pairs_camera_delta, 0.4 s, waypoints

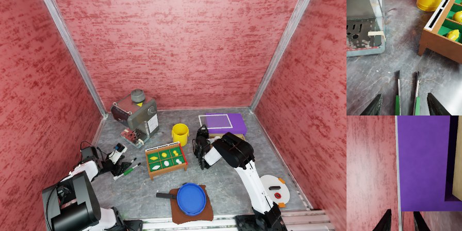R 195 79 934, 30 -69 66, 2 70 71, 25. L -252 241 787, 54 3 84, 73 48 -49, 56. Camera 803, -2 -70 -71

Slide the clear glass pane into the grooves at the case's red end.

R: position x=+0 y=-2 z=-1 rotation rx=+0.0 ry=+0.4 rz=+0.4 grip=-25 | L: position x=+17 y=-49 z=-10 rotation rx=+16.7 ry=+4.4 rz=+6.3 grip=-25
